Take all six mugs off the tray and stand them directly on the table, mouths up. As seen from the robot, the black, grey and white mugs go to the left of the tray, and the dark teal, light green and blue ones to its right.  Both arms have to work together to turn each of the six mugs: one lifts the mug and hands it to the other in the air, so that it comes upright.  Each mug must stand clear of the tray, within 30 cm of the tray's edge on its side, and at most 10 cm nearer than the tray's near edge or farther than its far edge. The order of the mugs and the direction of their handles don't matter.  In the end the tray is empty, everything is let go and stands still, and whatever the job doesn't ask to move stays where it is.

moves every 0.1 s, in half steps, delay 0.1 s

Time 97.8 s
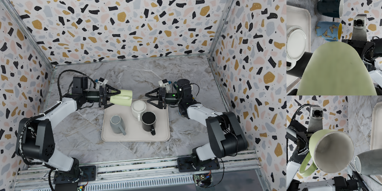C558 R499687366402514513514599497054 L465686368595526518524404512076

R482460506509504518500 L500400497526500459490
R486464504510504513500 L498406493528500466490
R491468505510504510500 L495414491529502474490
R493476505509502508500 L495426491529504480490
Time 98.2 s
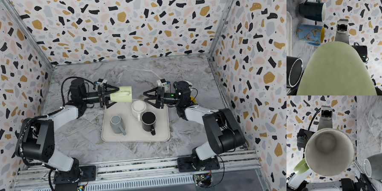C558 R496685366401508514507600497054 L465682369597510523507401515076

R496482505506502505500 L495436491529504487490
R496486502506502505500 L495448491528504491490
R496486502506502505500 L493458489525504495490
R497488500506500502500 L494464488522504495490
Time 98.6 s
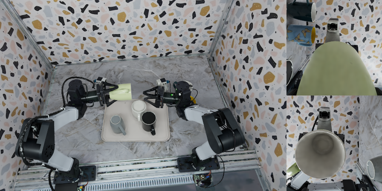C558 R496683366401506515505600498054 L465677369597504523501401512076

R499492502 L495468491521502496490
R499494502 L498470493518502497490
R499494502 L499474494516500500490
R499494502 L498480496511500499490
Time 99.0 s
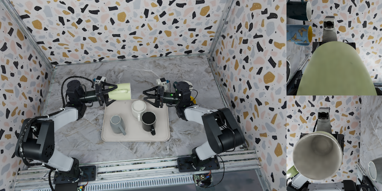C558 R496683366401505515505600499054 L465675368598501522500400507076

R499494502 L498488499507498501490
R499494502
R499494502 L499504504
R499494502 L499504504
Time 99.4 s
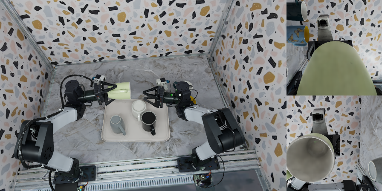C558 R496683366401505515505600499054 L465672368598500521499400502076

R499494502 L499504504
L499504504
L499504504
L500502503
